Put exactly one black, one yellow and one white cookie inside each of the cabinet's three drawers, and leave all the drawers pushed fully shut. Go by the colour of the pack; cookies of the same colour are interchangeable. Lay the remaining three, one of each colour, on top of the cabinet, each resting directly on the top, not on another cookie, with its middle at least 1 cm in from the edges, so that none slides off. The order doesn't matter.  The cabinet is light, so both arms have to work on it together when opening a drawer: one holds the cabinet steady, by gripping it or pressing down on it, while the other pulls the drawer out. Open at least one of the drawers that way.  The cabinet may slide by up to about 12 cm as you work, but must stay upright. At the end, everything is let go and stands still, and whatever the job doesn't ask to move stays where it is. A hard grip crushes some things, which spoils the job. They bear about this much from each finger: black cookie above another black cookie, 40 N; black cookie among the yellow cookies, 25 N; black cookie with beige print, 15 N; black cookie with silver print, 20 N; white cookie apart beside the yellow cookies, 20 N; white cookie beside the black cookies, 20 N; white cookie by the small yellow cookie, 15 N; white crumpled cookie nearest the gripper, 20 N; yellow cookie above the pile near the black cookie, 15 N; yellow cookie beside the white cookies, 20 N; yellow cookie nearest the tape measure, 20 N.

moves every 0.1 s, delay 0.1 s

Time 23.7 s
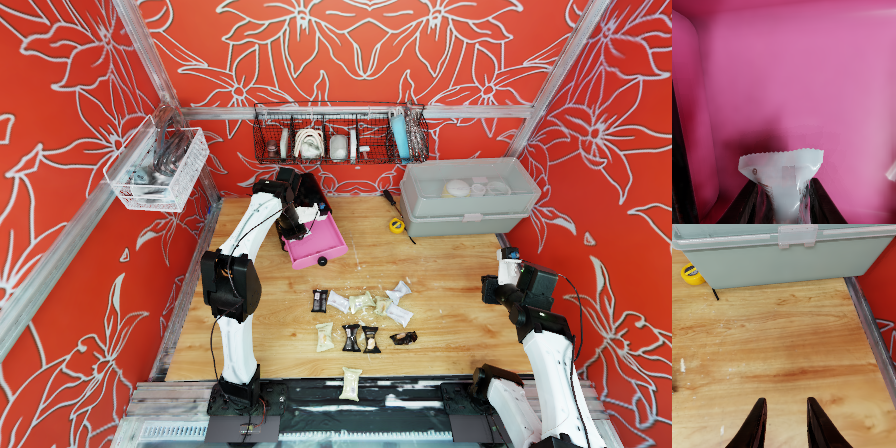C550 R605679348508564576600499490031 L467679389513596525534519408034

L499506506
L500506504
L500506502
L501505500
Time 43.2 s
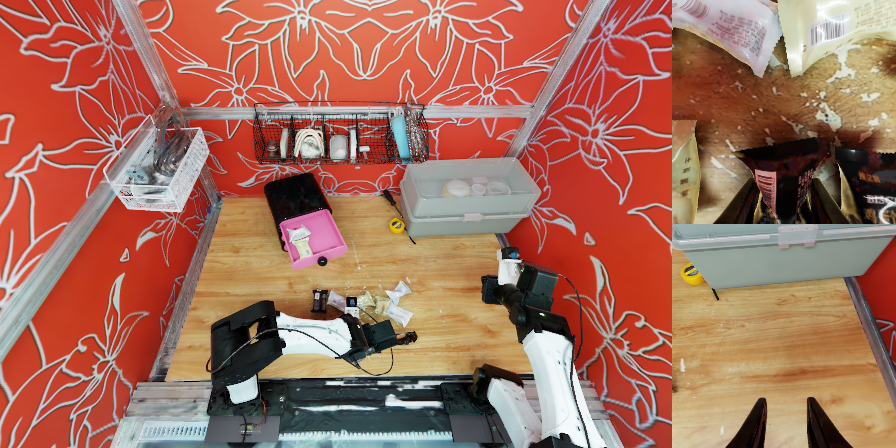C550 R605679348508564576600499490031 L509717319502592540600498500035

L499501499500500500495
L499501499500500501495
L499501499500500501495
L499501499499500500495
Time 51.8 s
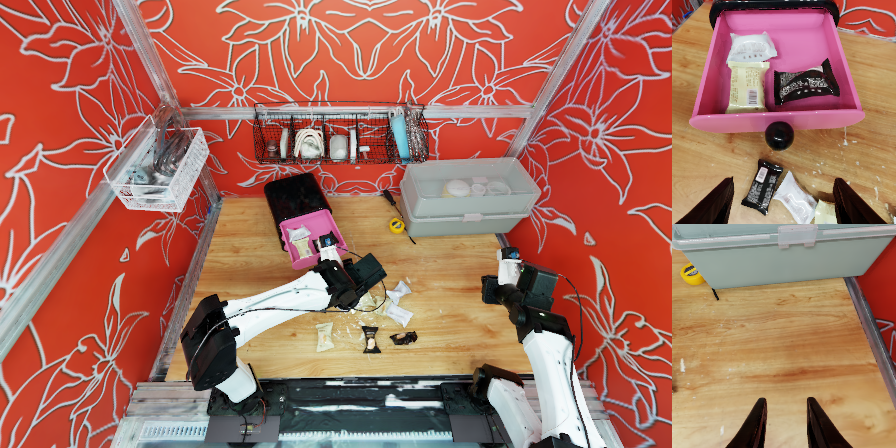C550 R605679348508564576600499490031 L492673354477563574595498532068

L493492505506497503500
L494494504504498503500
L496496502503499502500
L497498501
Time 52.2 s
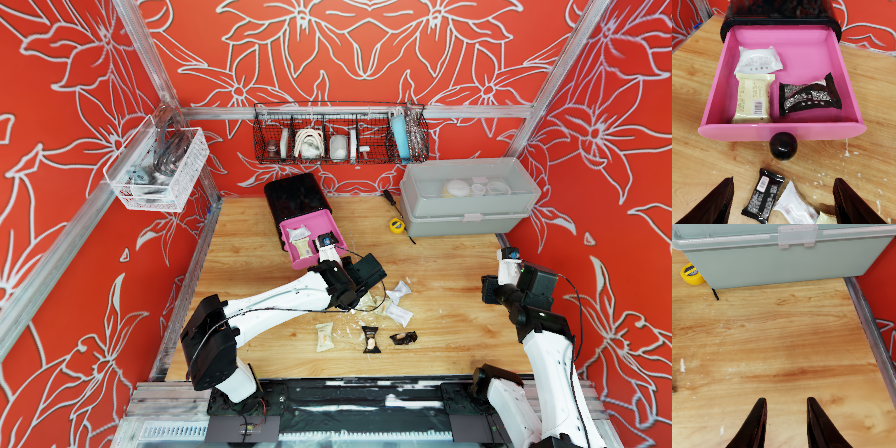C550 R605679348508564576600499490031 L491671355473559576594498534068

hold
hold
hold
hold
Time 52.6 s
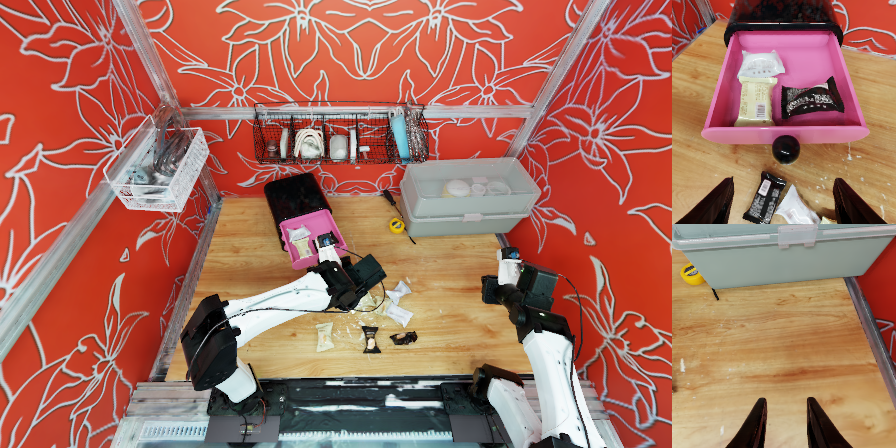C550 R605679348508564576600499490031 L490671355473558577594499534068

L504509512502501496500
L509519524504502493500
L504524531503503495500
L502522532502504497500
L500514539500505498500
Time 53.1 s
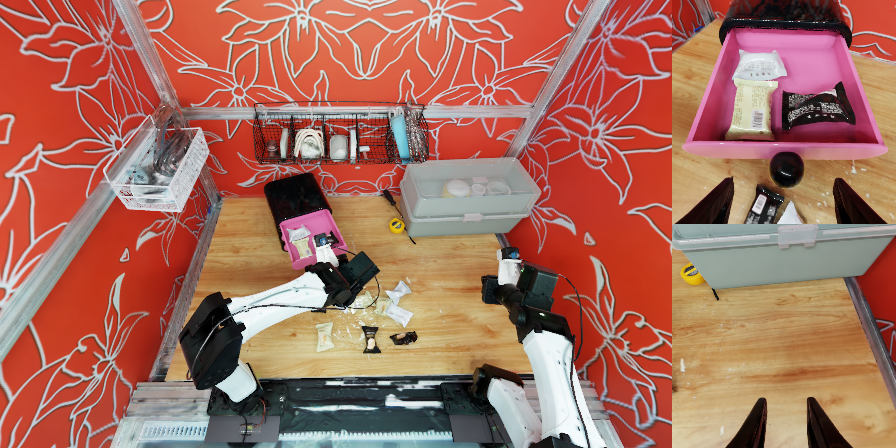C550 R605679348508564576600499490031 L487677363472555578593495536068

L498510544499506500500
L495506554498507500500
L492504561498507500500
L491502565498507500500
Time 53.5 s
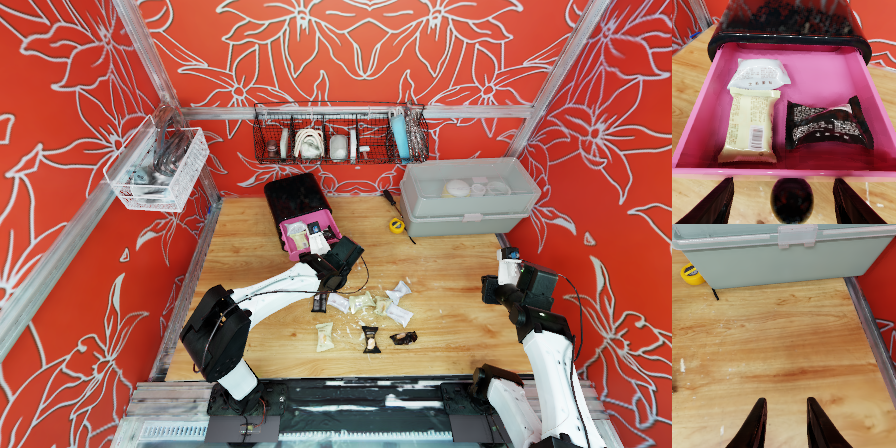C550 R605679348508564576600499490031 L480680377471556577593498537068

L491498567499507499500
L495497556500507498500
L497499546500506498500
L502499537500505498500
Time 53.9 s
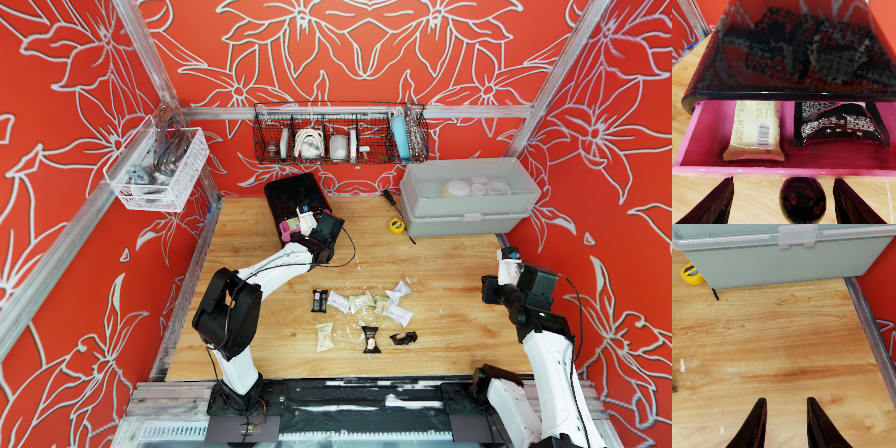C550 R605679348508564576600499490031 L472681395469558576593501537068

L504499533500505498500
L504498530501504497500
L503498527501503497500
L505498521502503497500
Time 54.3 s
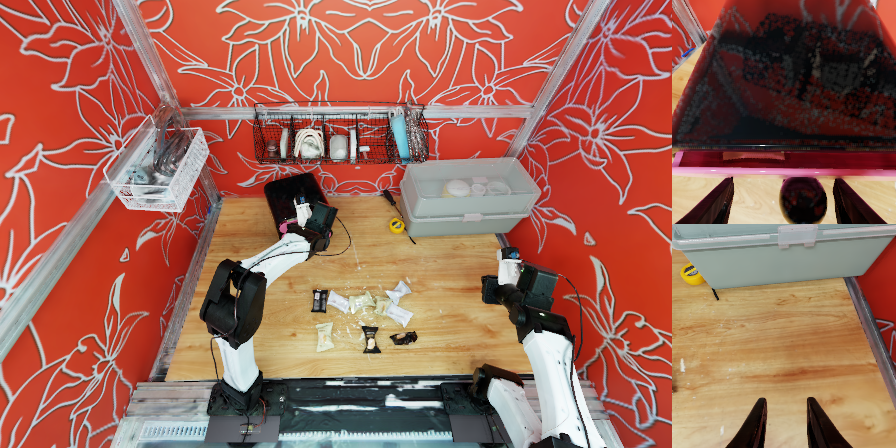C550 R605679348508564576600499490031 L470681401469558575593502537068

L508498516502504497500
L510498511502504497500
L510498511502504496500
L510498511502503496500
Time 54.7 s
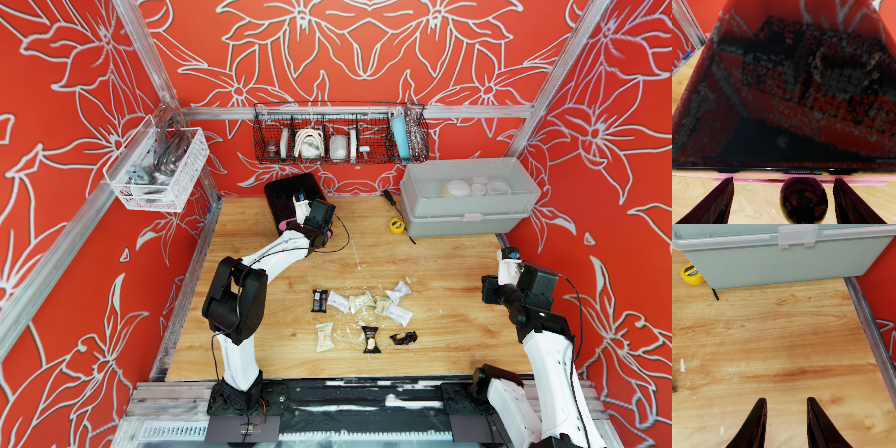C550 R605679348508564576600499490031 L470681402469558575593502537068

L510498510502503496500
L508498509502503497500
L506498507502502497500
L504497506502501498500
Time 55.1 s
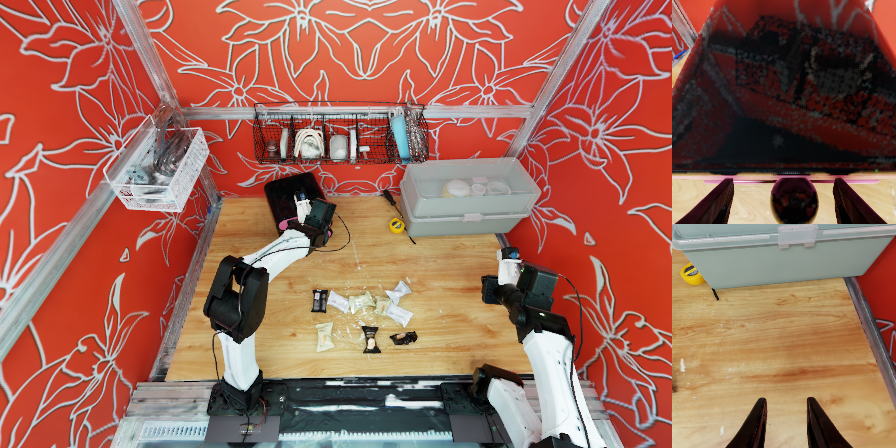C550 R605679348508564576600499490031 L471681404472558576594500535068

L503497504
L501498502
hold
hold
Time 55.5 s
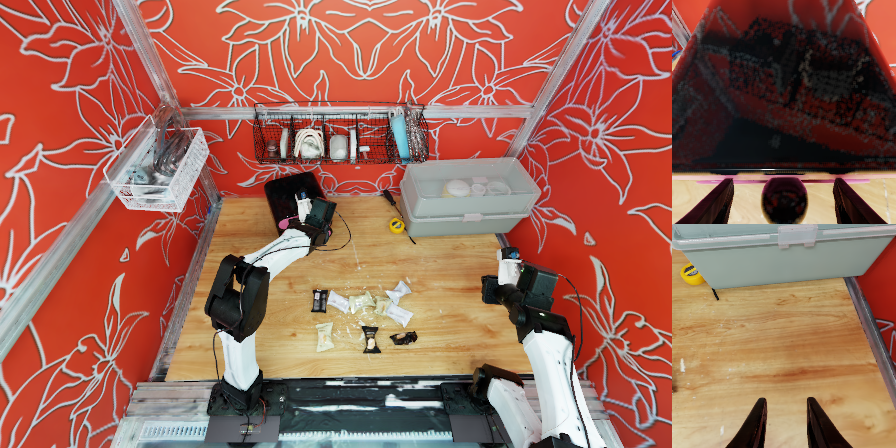C550 R605679348508564576600499490031 L472681405473558577594498534068

hold
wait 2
R487491512503499501500 L504492486503499499500
R473482523507498501500 L509485473506497497500
R449471538511493502500 L515492463512497497494
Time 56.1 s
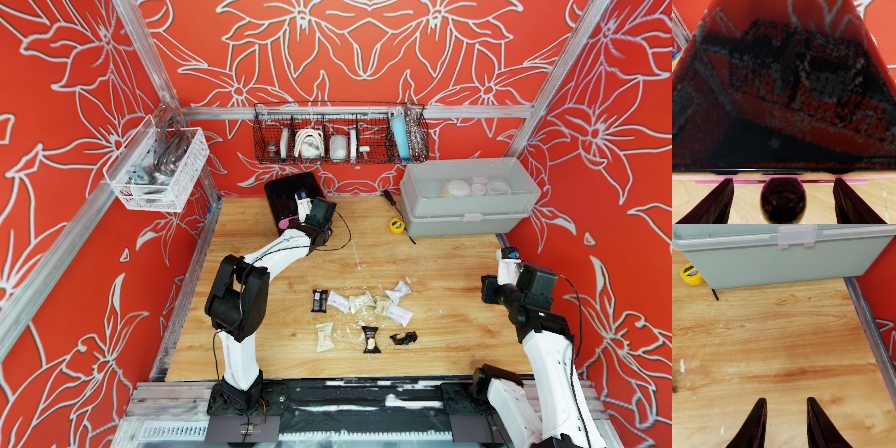C550 R601679350506564577600499493031 L472681404473557578594497535068

R437461548515490503500 L520500457517496498494
R430458551516489504500 L517518458516497501486
R428457552517488505500 L511530463513496504489
R426459551516487505500 L501525473506497505494
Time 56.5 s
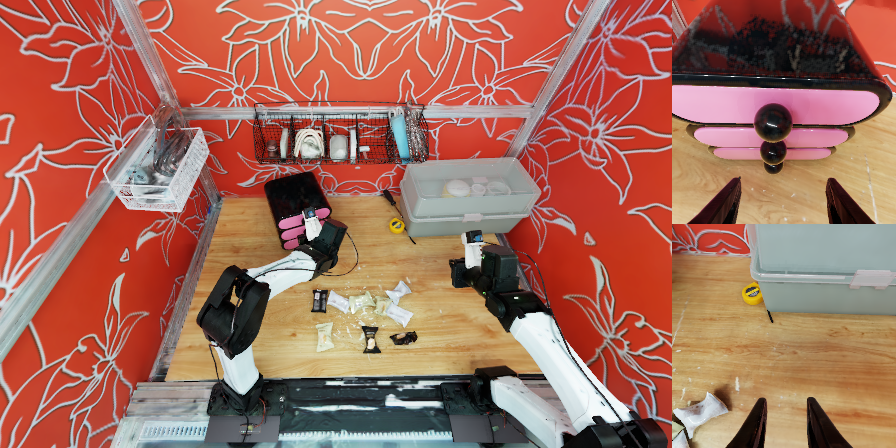C550 R577673363489558581599501513031 L480687390474548584594495532052

R424458550516486505500 L496514482501498505500
R421462549516485506500 L494506490499498503500
R419466548515484506500 L494508490497498504500
R419471547514483506500 L494508490497498504500
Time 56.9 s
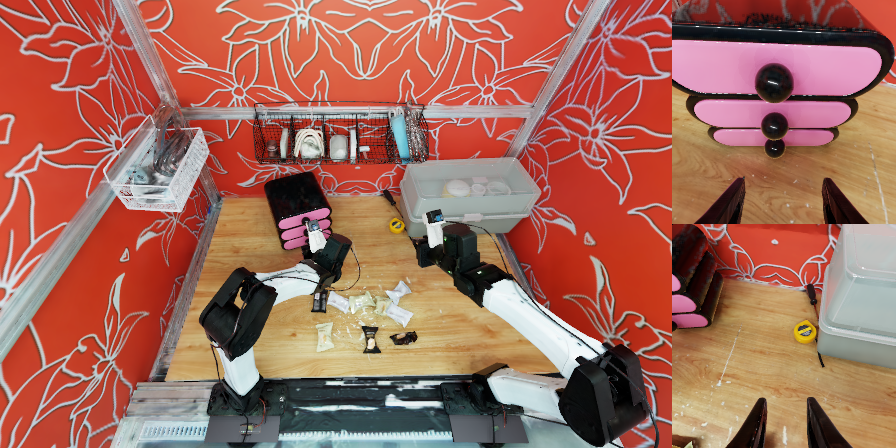C550 R551666377472549582595502532031 L481689388473545585594495533052

R417473546513481506500 L495508490497499504500
R415476544513479506500 L495508490497499504500
R413480541513478506500 L495509490497499504500
R412485539512477506500 L495508491497499503500
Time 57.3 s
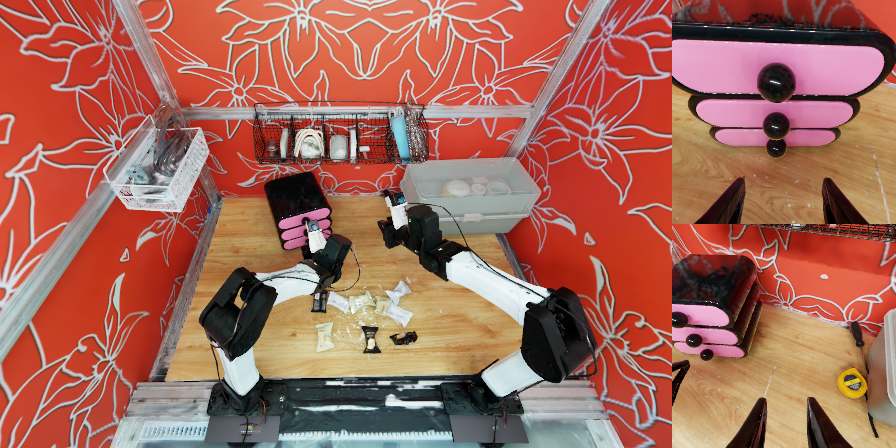C550 R523663394453540579586503550031 L479690387471545585594497534052

R411490538511476505500 L495505493497499502500
R411493538510475505500 L498502495
R411496536510475505500 L500500497
R417500531508476505500 L501498498
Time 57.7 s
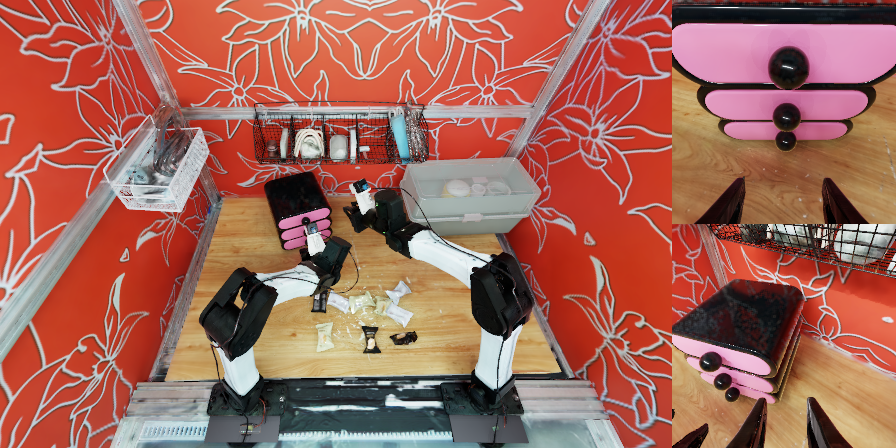C550 R500663407437532571575502566031 L478692386470547583594499535052

R422504527507477504500 L501497499
R437504521505482503500 L501497500
R449505518504486502500 L500497500
R468509507501491500500 L500497501
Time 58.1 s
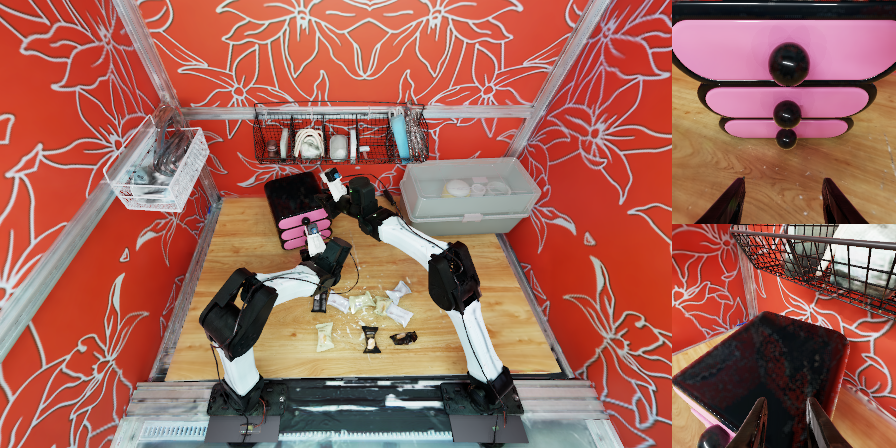C550 R480661419425521562563500577031 L478692386470547583594499534052

R481511500500494499500 L500498501
R490515494498495497500
R491513494498496498500
R491512495498496498500
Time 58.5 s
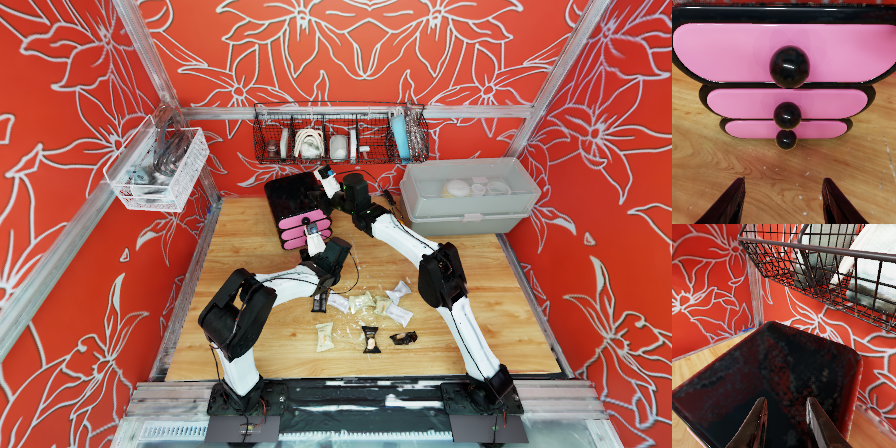C550 R478661420423521560561499579031 L478692386470547583594499534052

R492511496499497498500
R492510496499497499500
R494508497
R497505499
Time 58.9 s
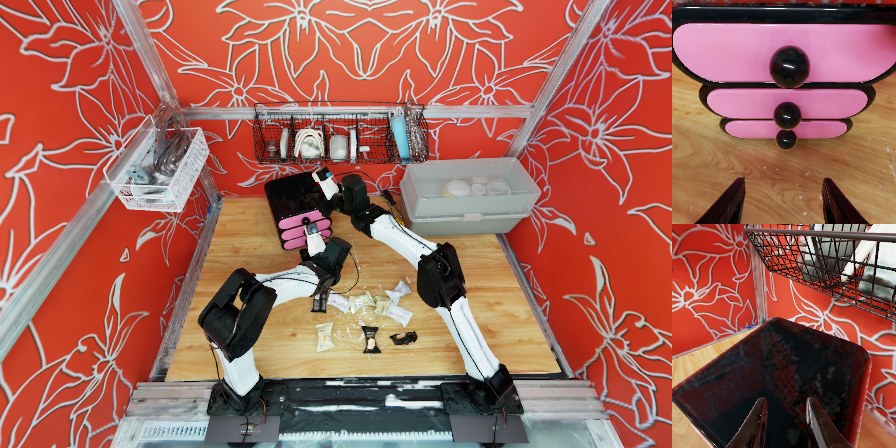C550 R476664419421522558559499581031 L478692386470547583594499534052

hold
R501498501
R501496501
R502497501
